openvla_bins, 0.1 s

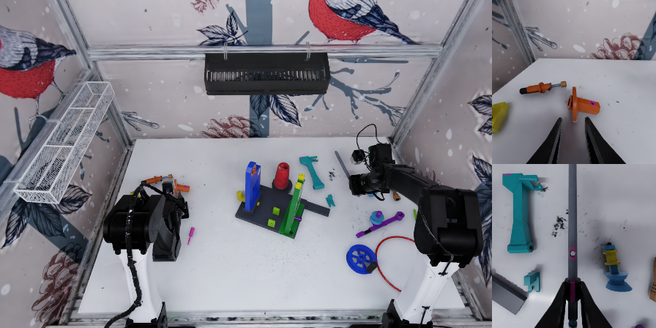R 384 82 997, -8 22 97, 99 -11 10, 20. L -253 111 999, -14 -55 82, 99 -8 11, 31. Camera 876, 0 -65 -76

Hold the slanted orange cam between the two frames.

128 128 128 128 128 128 40 128 127 130 128 127 127 85
